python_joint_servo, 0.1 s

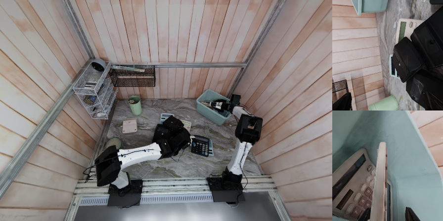R joints -16 127 96 -12 -42 -90, 574 -359 117, 71 48 -51, 66 -21 72, 38. L joints -66 89 62 -14 -40 58, 268 -26 199, 83 -26 -49, -48 10 -87, 86. Camera -120 66 893, 63 -2 -78, -3 -100 0
right.servo_j([-0.288, 2.222, 1.673, -0.212, -0.732, -1.571])
right.gripper.move(0.038)
left.servo_j([-1.146, 1.547, 1.080, -0.248, -0.705, 1.008])
left.gripper.move(0.086)

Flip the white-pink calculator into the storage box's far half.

right.servo_j([-0.289, 2.204, 1.633, -0.219, -0.743, -1.570])
right.gripper.move(0.039)
left.gripper.move(0.087)
